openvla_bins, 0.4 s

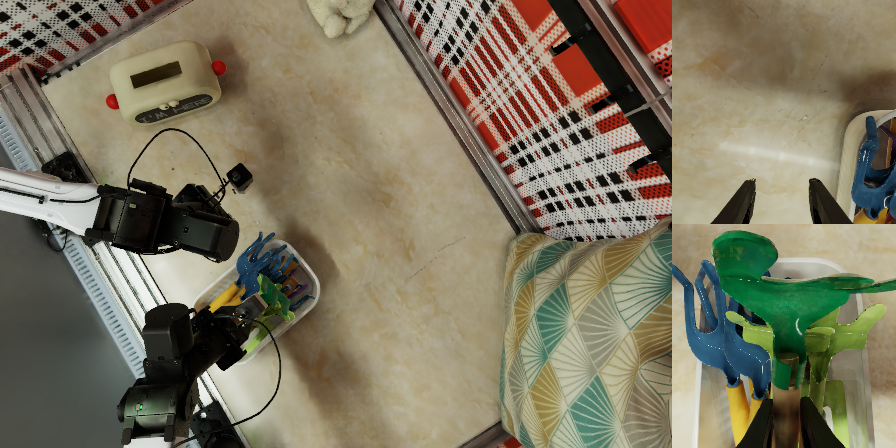R -168 164 773, 40 -31 86, 64 77 -2, 17. L -208 -17 770, 20 -10 97, 67 74 -6, 35. Camera 892, 0 -6 -100

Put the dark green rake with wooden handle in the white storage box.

129 117 113 144 132 128 0 128 128 128 128 128 128 106
